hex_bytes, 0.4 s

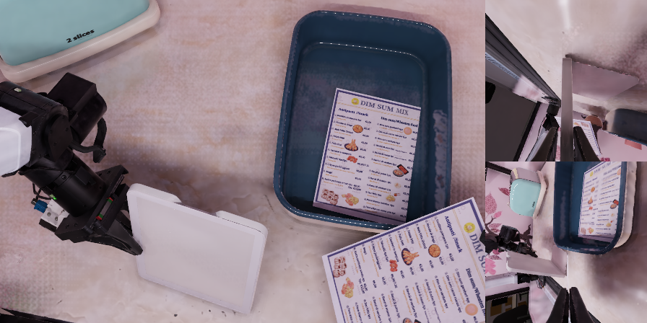R 293 630 159, -71 49 51, 55 84 -4, 0. L -138 714 179, 57 70 -43, 32 29 90, 14. Camera 808, 0 93 38, 100 0 0

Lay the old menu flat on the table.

653A6A7FF89D97D9F0FFF800800800800800800FFF
